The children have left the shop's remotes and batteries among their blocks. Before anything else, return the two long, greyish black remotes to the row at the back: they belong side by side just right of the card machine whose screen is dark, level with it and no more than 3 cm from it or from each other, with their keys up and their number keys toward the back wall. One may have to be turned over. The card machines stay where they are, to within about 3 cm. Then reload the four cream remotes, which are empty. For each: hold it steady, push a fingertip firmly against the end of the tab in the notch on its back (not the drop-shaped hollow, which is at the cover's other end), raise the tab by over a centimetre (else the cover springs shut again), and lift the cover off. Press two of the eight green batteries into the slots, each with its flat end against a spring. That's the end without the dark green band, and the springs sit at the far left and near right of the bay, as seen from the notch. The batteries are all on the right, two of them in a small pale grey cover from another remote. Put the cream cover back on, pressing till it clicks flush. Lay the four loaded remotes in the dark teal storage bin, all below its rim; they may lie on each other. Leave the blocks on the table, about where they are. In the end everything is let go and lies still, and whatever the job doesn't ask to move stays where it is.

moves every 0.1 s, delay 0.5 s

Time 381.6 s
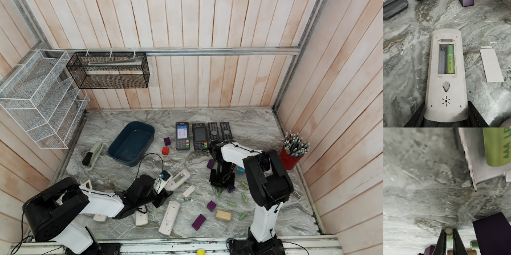C550 R530722344495597475598500479009 L473720348557564552567500426048

R482460508505511500500
R471475506505514499500
R463485507504518498500
R461489510505519499500
R459492515506521499500
R459496518506521499500
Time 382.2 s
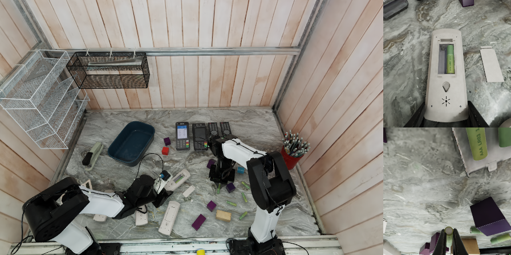C550 R528714347493597478597501475009 L473720348557564552567500426048

R455496521507522499500
R466496518506517500500
R467496518507517500500
R466496519508518499500
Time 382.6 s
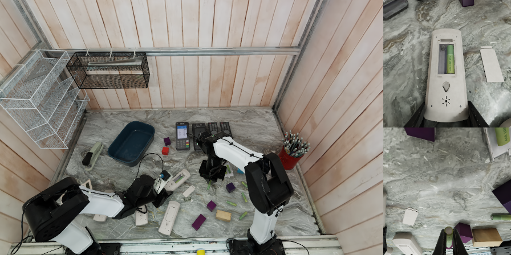C550 R518709349492598484593502464009 L473720348557564552567500426048

R458496522509520498500
R467497518508516499500
R472497518508516498500
R477498517507516498500
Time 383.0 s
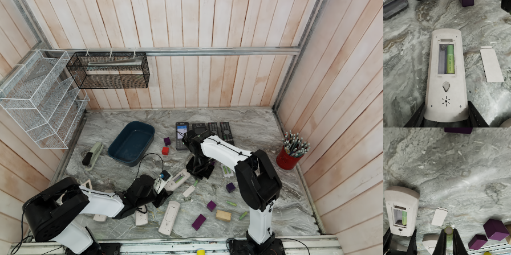C550 R505708352490599489587503450009 L473720348557564552567500426048

R475497518508515498500
R477498514507513498500
R483498512506511498500
R489499511505508498500
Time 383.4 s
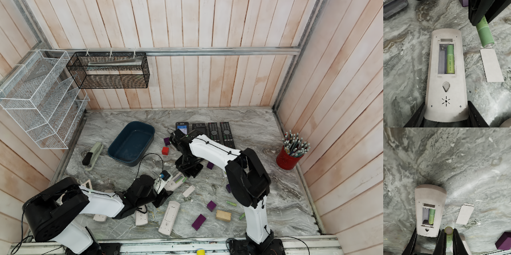C550 R494708356489599495579506439009 L473720348557564552567500426048

R493500509504506498500
R496503506502504497500
R497505505502503497500
R498507504501502496500
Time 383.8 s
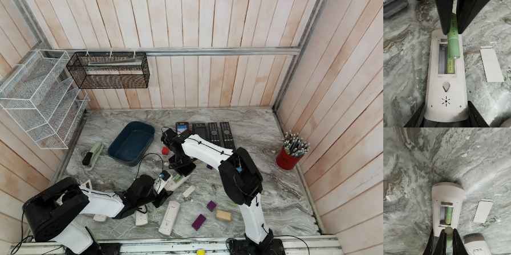C550 R487708359490600500572507431009 L473720348557564552567500426048

R499508503501501496500
R499508503501501496500
R499506503501501497500
R499503503502501497500
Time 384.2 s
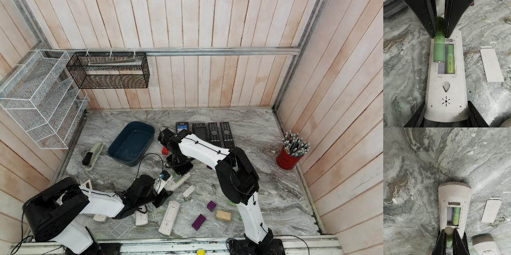C550 R485709360491600502568507427009 L473720348557564552567500426048

R498500503502501498500
R498499504503501498500
R498498504503501498500
R498498504503501498500
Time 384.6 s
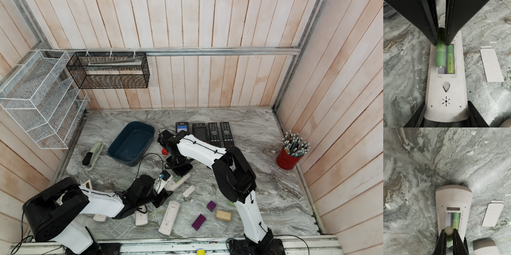C550 R485712360493600500568504427009 L473720348557564552567500426048

R499499503
hold
hold
hold
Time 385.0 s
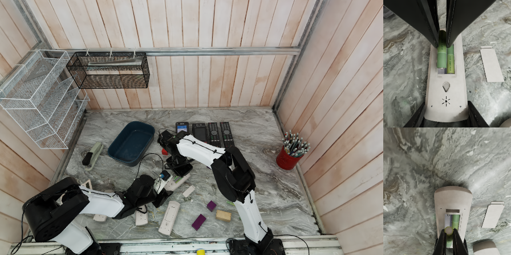C550 R485712360494600499568504427009 L473720348557564552567500426048

hold
hold
hold
R500504499498500500500
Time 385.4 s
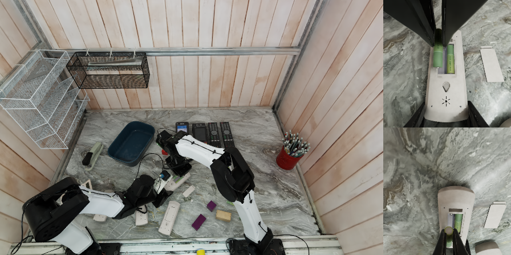C550 R484712361495600501568504427009 L473720348557564552567500426048

R500507498497499500500
R500507498
R500507497497499500500
R500507496496499500500
R500507496496499500500
R500505496496499501500
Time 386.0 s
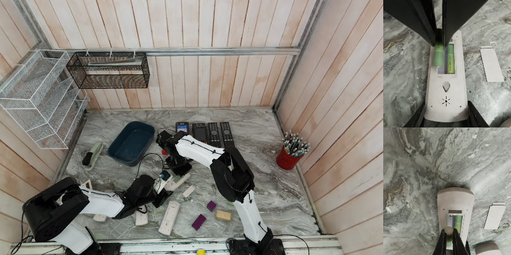C550 R485713361496600501568504427009 L473720348557564552567500426048

R499502497497499501500
R499500497498499502500
R499500498
R497500497
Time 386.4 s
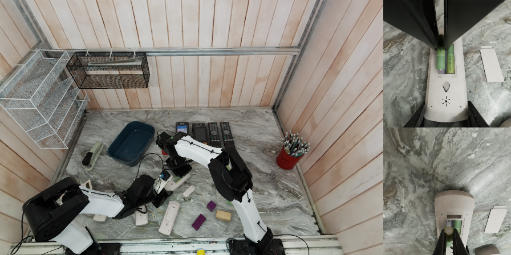C550 R485715361498600500568501426009 L473720348557564552567500426048

R495500496
R496500497
R497500498
R497500498
R497500498
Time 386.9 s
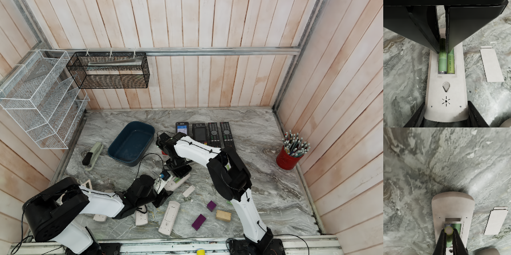C550 R485716360498600498568500427009 L473720348557564552567500426048

R497500498
R497500498
R498500498
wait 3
R499500499499500500504
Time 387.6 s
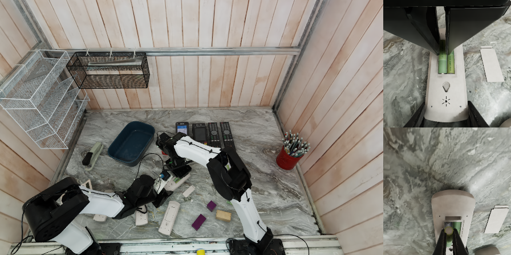C550 R485716360497600497568500427009 L473720348557564551567500426048

hold
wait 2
R502500501
R502500501
R502500502497500503500
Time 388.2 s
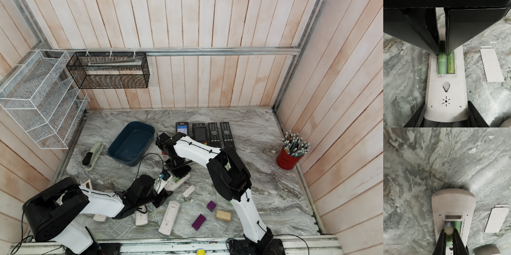C550 R484716359497600497568500427011 L473720348557564551567500426048

R503500503494501507500
R503500503492501510500
R504500504491501511500
R500501504493500509500
R494502504496499506500
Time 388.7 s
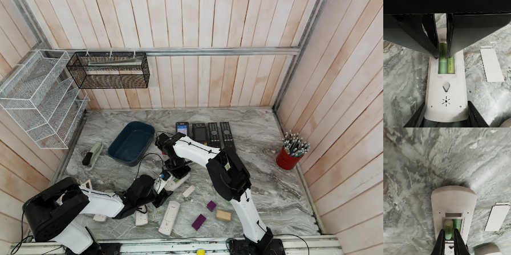C550 R484716359497600496568499427012 L473720348557564551567500426048

R494502503498499503500
R494501502
R495491502
R495482502
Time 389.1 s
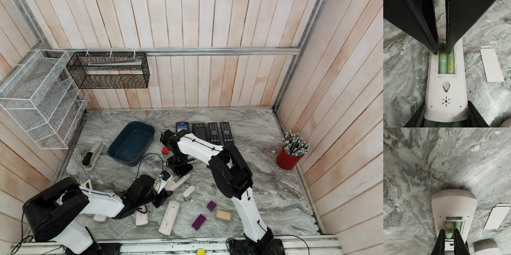C550 R485715360489599489567500426012 L473720348557564551567500426048

R495483502
R498488500
R501495497
R501496497
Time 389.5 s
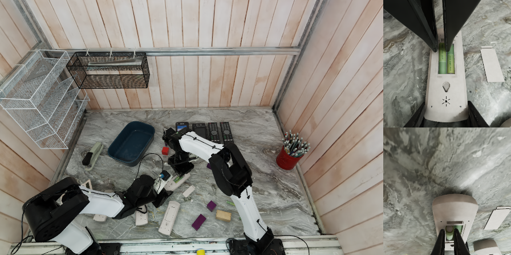C550 R485716361488598486567498426012 L473720348557564552567500426048

R501498497501500502500
R502501497503500504500
R502501497503500503500
R499494501504500504500
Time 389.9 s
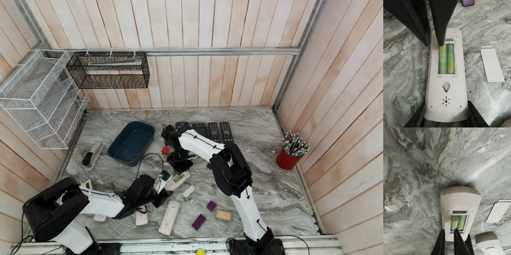C550 R484712362486598487567500426012 L473720348557564552567500426048

R495488506505500505500
R497488504504500504500
R497488503504500504500
R498488503504500504500
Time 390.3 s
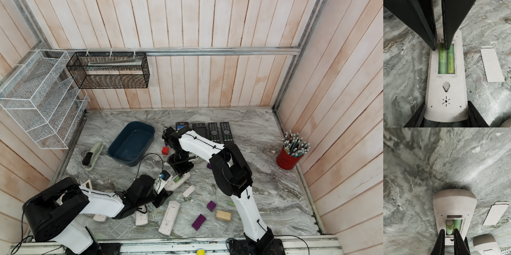C550 R485715360487598485567497426012 L473720348557564552567500426048

R498490503503500503500
R499494502
hold
hold
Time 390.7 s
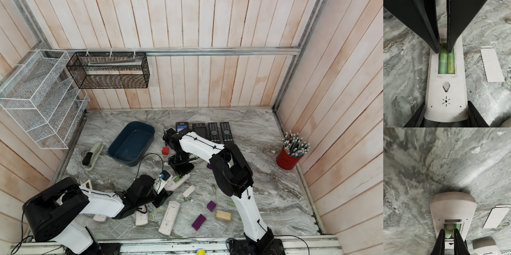C550 R485715360486598486568499426012 L473720348557564552567500426048

R501502500
hold
R501502500
hold
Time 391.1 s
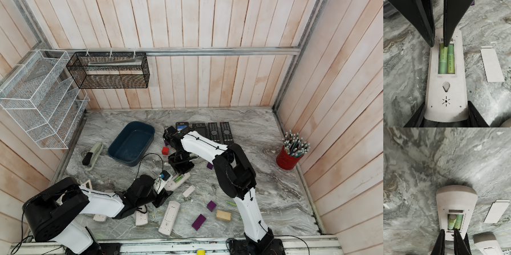C550 R484712361483598489568503426012 L473720348557564552567500426048

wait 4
R500502500500500500509
R500501500500500500509
R500501500500500500505
hold
hold
hold
R501507500499500498500
R503515499497500496500
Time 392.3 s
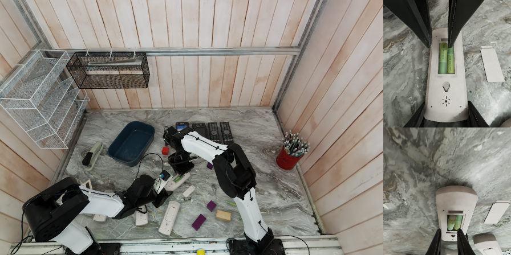C550 R484713361483598489568503426021 L473720348557564552567500426048

R503514499497500497500
R502513499497500497500
R498509503
R494506507
R494505507
R497504503
R499495501
R499486501
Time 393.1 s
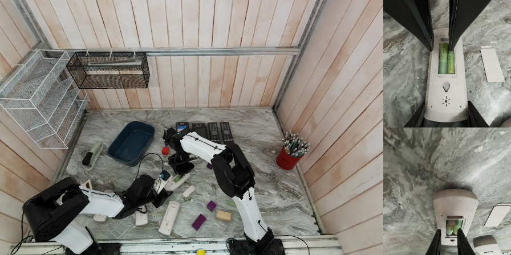C550 R484715360484598488568501426021 L473720348557564552567500426048

R500487501
R501491500
R503497498
R502498498
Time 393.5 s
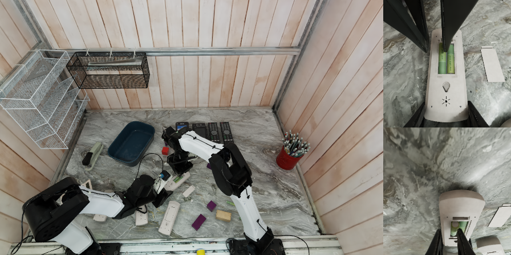C550 R483715362485598487568501426021 L473720348557564552567500426048

R503500497501500500500
R504502496502500501500
R505503496
R502497499503500502500
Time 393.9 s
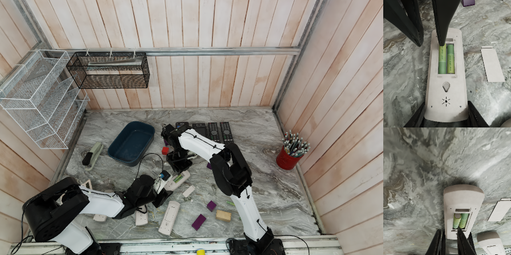C550 R483712362484598487568501426021 L473720348557564552567500426048

R498492504504500503500
R498491504504500503500
R499492503503500502500
R499494502503500502500
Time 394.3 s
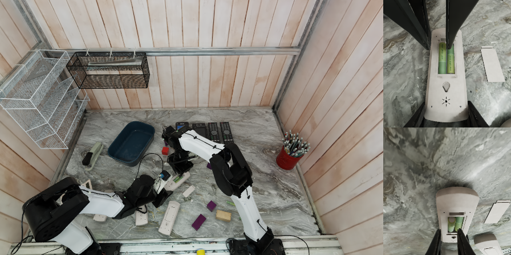C550 R484714360486598485568499426021 L473720348557564552567500426048

R499494502
R500497501
hold
hold
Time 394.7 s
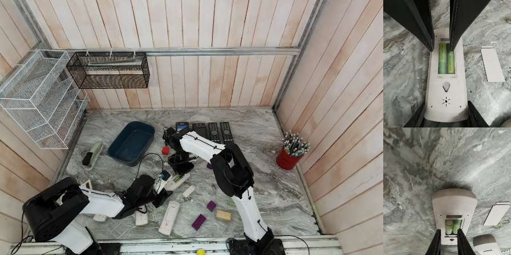C550 R484714360485598486568500426021 L473720348557564552567500426048

hold
hold
hold
R501500500500500499494
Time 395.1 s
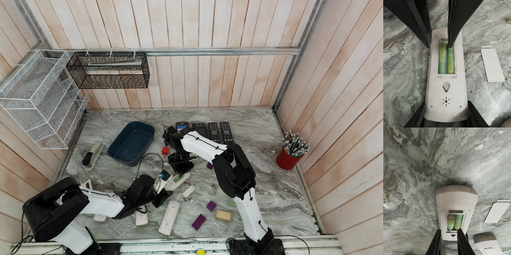C550 R484712361483598489568503427021 L473720348557564552567500426048

R501500500500500499494
R501500500500500499490
R501500500500500499491
R500500500500500500493
R500500500500500500495
hold
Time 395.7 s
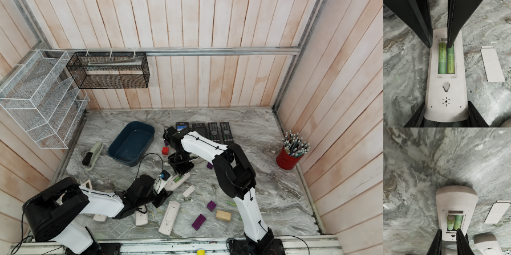C550 R484713361483598489568503427017 L473720348557564552567500426048

hold
hold
hold
R502508499498500498500
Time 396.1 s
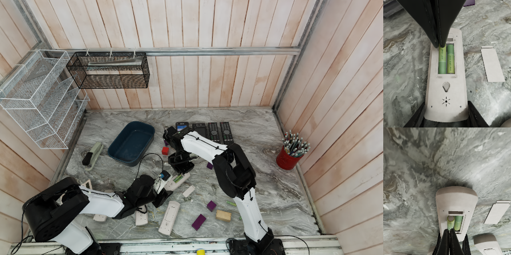C550 R484713361483598489568503427001 L473720348557564552567500426048

R504515498497500496500
R504515498497500496500
R503515498497500496500
R503514497497500497500
R502514497497500497500
R504518496496500496500
R506522495496500495500
R509527493495500493500
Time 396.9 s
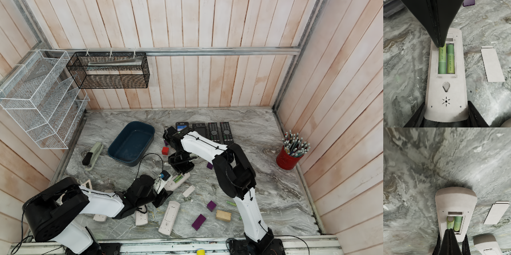C550 R484713361484598489568503427000 L473720348557564552567500426048

R511529492494500493500
R513536490493500491500
R516542488491500489500
R517545486491500488500
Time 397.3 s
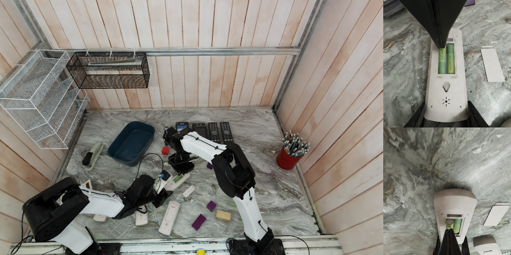C550 R485714361485598488568502426000 L473720348557564552567500426048

R519548485490500487500
R518544486491500488500
R517542486491500489500
R509523491495500494500
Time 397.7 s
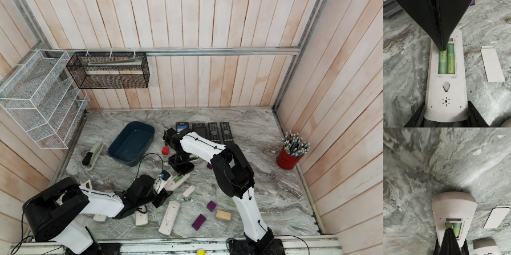C550 R485715360486598488568501426000 L473720348557564552567500426048

R503508496498500498500
R501492497499500499500
R499477498501500501500
R500476498
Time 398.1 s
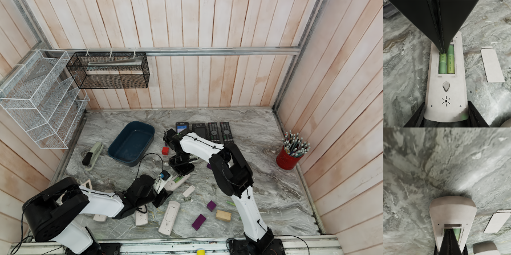C550 R485717360487598486568499426000 L473720348557564552567500426048

R499477498502500502500
R502481494503500503500
R504485491503500504500
R512491480505499506500
R516495475508499509500
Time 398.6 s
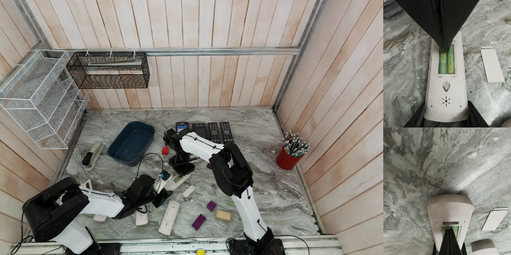C550 R486716360488598486568498426000 L473720348557564552567500426048

R516497475509498510500
R504494488509498510500
R496497497508498509500
R496503497505499507500
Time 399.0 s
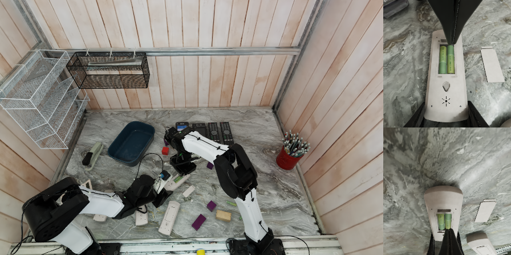C550 R488712358487598487568499426000 L473720348557564552567500426048

R498510495501499503500
R497509496499499502500
R495508500499499502500
R496511498498499501500
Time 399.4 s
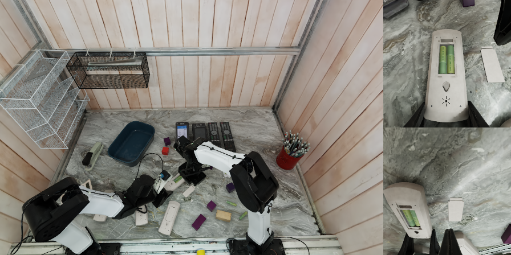C550 R496711349482598492568506427000 L473720348557564552567500426048

R497513497497499500500
R498516495496499499500
R498516495495499499500
R498515495496499499500
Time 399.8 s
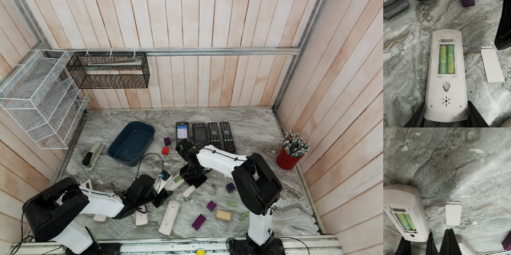C550 R496714347481598493568508427000 L473720348557564552567500426048

R498512495496499500500
R497508496
R497506496
R497506497
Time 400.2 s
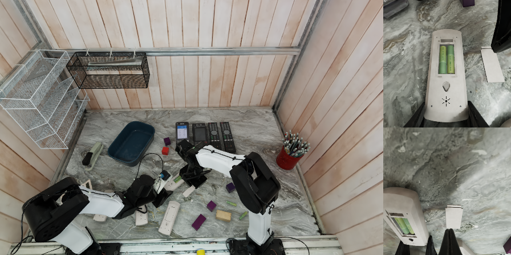C550 R496716347482598492568507427000 L473720348557564552567500426048

R497506497
R497506497
R498505497
R498503498
